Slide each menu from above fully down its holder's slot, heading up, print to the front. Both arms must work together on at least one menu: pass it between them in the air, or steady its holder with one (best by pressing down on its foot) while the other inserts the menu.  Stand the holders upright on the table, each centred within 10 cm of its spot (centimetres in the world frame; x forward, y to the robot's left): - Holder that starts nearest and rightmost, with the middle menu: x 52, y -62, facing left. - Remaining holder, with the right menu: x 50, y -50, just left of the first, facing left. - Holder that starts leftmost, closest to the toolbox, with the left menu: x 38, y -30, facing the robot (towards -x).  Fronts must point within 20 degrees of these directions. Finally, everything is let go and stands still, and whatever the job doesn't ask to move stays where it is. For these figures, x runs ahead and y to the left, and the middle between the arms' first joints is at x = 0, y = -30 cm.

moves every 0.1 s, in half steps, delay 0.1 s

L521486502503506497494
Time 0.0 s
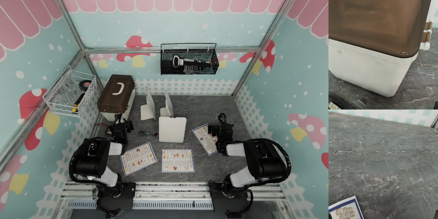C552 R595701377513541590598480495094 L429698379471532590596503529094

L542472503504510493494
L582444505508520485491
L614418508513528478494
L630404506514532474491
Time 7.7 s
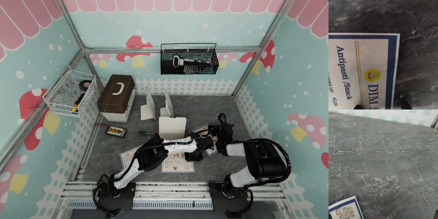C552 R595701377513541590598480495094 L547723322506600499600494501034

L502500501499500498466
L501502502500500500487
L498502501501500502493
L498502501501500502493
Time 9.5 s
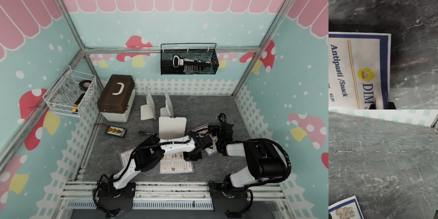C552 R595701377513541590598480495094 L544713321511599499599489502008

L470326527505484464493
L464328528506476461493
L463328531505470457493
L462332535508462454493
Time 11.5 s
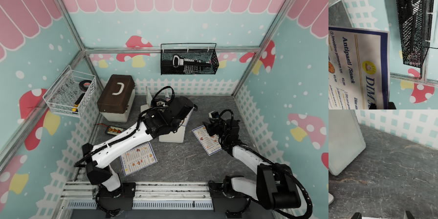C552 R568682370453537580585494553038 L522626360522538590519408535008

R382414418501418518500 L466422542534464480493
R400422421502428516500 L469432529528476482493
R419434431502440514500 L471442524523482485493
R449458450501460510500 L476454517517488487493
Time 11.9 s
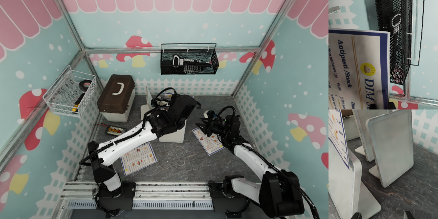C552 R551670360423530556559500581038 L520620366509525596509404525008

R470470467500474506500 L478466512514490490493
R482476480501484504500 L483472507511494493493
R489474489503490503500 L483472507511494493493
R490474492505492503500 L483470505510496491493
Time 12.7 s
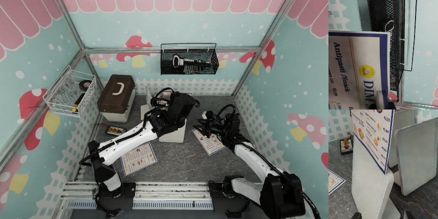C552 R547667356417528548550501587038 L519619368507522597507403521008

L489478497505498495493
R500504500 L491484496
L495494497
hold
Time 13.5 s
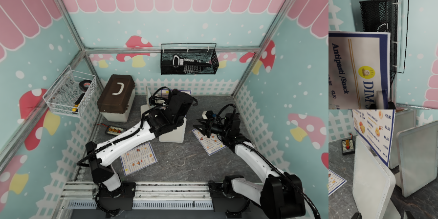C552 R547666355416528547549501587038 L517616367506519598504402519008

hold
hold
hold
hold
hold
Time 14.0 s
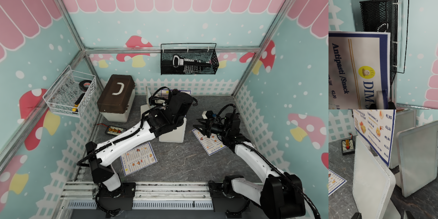C552 R547666355416528547549501587038 L517616367506519598504402519008

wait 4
L502502501500502500493
L501502502
L501504502499504498493
L501504502499506498493
L501504502501506498493
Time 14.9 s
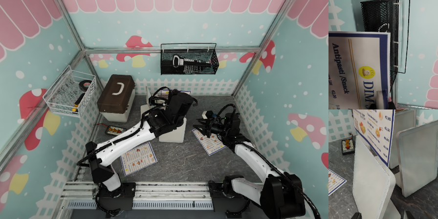C552 R547666356416528547549501587038 L517617367506520598505402519008

L501500502501508498493
L501496502501506498493
L502494501501506498493
L502494501
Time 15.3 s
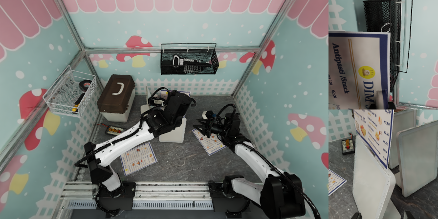C552 R547666356416528547549501587038 L516618368508520598505402520008

L502494501
L502494501
L502496499
L502498499
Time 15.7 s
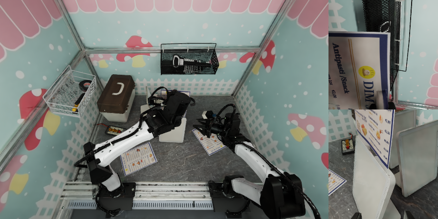C552 R547666356416528547549501587038 L517617368509520598504402519008

hold
hold
hold
hold
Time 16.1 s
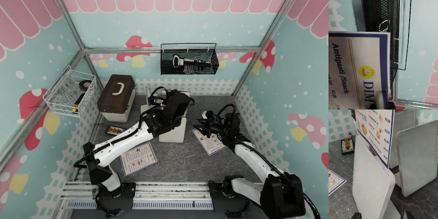C552 R547666356416528547549501587038 L517617368510519598505402519008

hold
L498504501
L498510501
L498512501
L498512501
L500510500
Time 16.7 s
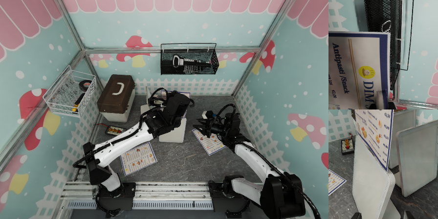C552 R547666356416528547549501587038 L517619368510520597505402520008

L500510500
L500510500
L500512500
L498510501501498496493
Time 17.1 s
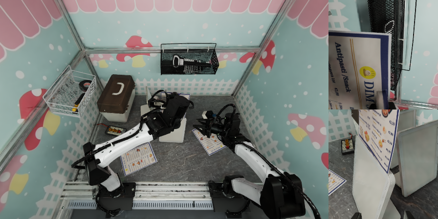C552 R547666356416528547549501587038 L517622368510520597506402520008

L496510499
L494508500502500493493
L492510500502500491493
L492508500502500491493
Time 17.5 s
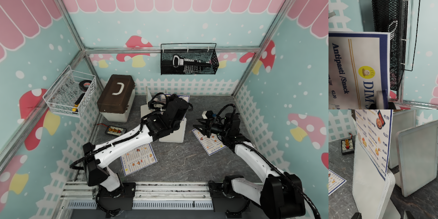C552 R547666356416528547549501587038 L516625368510520597506402520008

L494506502502498491493
L496502501500498494493
L499500502500500494493
hold
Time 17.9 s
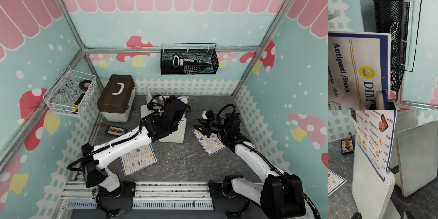C552 R547666356416528547549501587038 L515626368510520598504402519008

hold
hold
hold
hold
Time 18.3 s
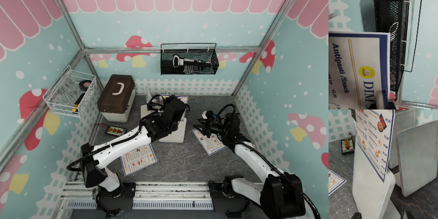C552 R547666356416528547549501587038 L515626368510519598503402519008

hold
hold
hold
hold
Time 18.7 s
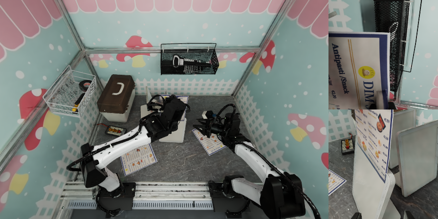C552 R547666356416528547549501587038 L515626368510519598502402519008

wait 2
L501518512501494502493
L501536527499488504493
L503548534499486504493
L506558538500486506493
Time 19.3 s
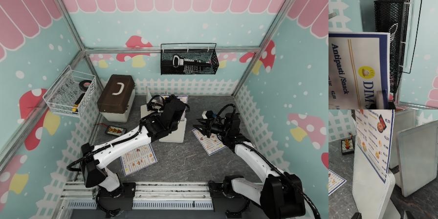C552 R547666356416528547549501587038 L514627369509519598500402519008

L507564525498490507493
L505558511499492504493
L502550501501494502493
L503548497
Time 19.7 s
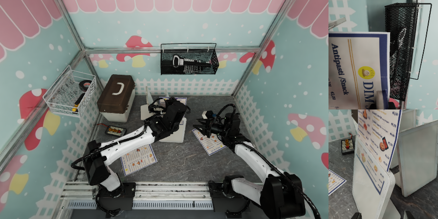C552 R547666356416528547549501587038 L515635372506520598502402520008

L503532497
L501512498
hold
hold
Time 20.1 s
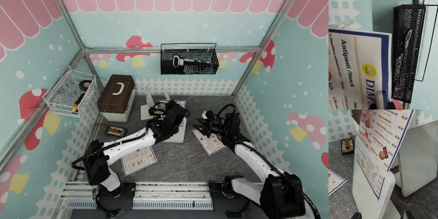C552 R547666356416528547549501587038 L514639372505520598501402520008

L502504499
L502504499
L502506499
L504506499
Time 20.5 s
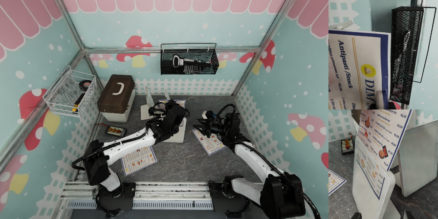C552 R547666356416528547549501587038 L514639372503519598501402519008

L506506498
L504508501
L504508501
L502506501
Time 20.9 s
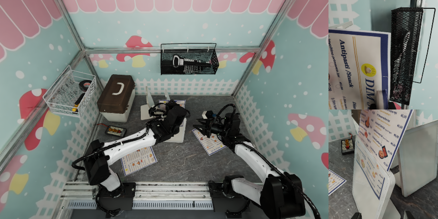C552 R547666356416528547549501587038 L514639372503519598501402519008

hold
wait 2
L504514499
L505528496499500502493
L509540494
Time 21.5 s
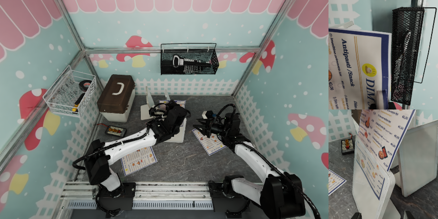C552 R547666356416528547549501587038 L514640372503519598501402519008

L508548492499500504493
L504542493
L500536494
L500530494
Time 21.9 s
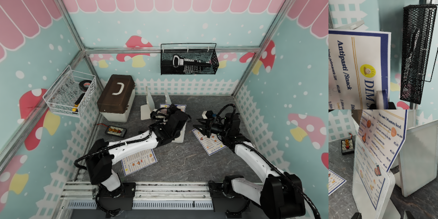C552 R547666356416528547549501587038 L515647371502520598504402520008

L500530494
L500534494
L500538494
L499526496
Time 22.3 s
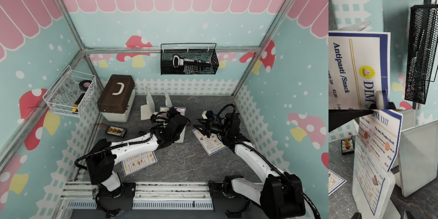C552 R547666356416528547549501587038 L515652370502520598504402520008

L499514498
hold
hold
L499504498
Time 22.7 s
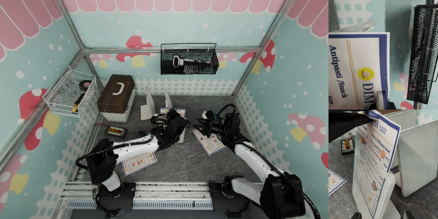C552 R547666356416528547549501587038 L515654370502519598504402519008

L499504498
hold
hold
hold
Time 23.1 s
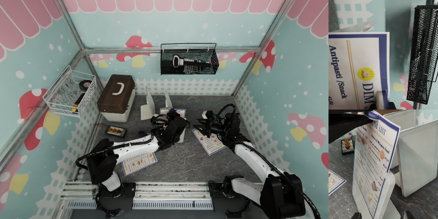C552 R547666356416528547549501587038 L515655369502519598503402519008

hold
L499510496
L496520495499500498493
L498528492
L498526494
L498524494
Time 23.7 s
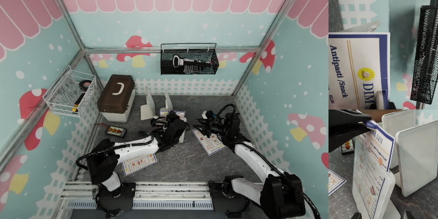C552 R547666356416528547549501587038 L515659368502520598503402520008

L499526496
L501532496
L500534494
L499524496
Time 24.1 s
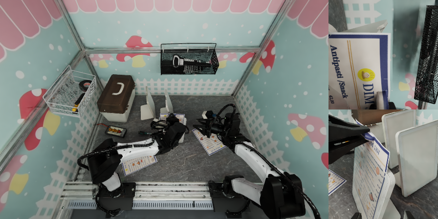C552 R547666356416528547549501587038 L515664367503519598502402519008

L499518498
L500510500
L500506500
L500506500
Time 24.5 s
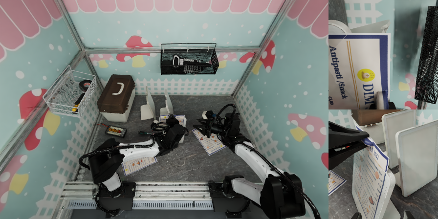C552 R547666356416528547549501587038 L515665367502519598502402519008

L500506500
L498504501
L500504500
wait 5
R499510502494492500513 L498500501500500500514
R495518504489482497513 L498498501
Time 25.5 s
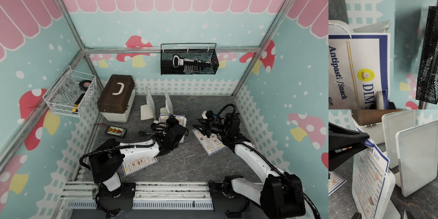C552 R547667356416528547549501587040 L515666367502519598502402519009

R491532506478464494524 L499496496500500500505
R490542503469450492518 L499492490500502500495
R491556496462440498512 L500490475
R489568482457434503500 L498486463
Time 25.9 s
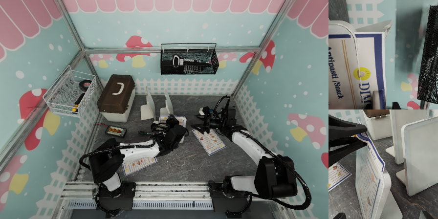C552 R545671363411537528532507594069 L515667365503520598504402520016

R491564465459440509500 L495478452501500496508
R492548456464450514500 L490466449502498493508
R497518449473468514500 L489458459501500504514
R500494452481482513500 L488458472498504515510
